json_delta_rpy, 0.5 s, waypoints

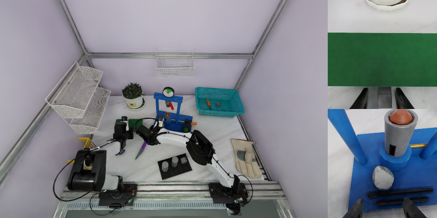R 365 76 62, 76 -22 -60, -30 -95 -3, 54. L 357 297 56, 75 2 -67, 2 -100 0, 35. Camera -117 57 869, 63 -1 -77, -1 -100 0

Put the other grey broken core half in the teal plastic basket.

{"right": {"position": {"x": 9.8, "y": -1.4, "z": -0.8}, "rotation": {"roll": -1.9, "pitch": -1.7, "yaw": -0.9}, "grip": 0.59}, "left": {"position": {"x": 0.1, "y": 0.0, "z": 0.2}, "rotation": {"roll": 0.0, "pitch": -0.1, "yaw": 0.0}, "grip": 0.37}}
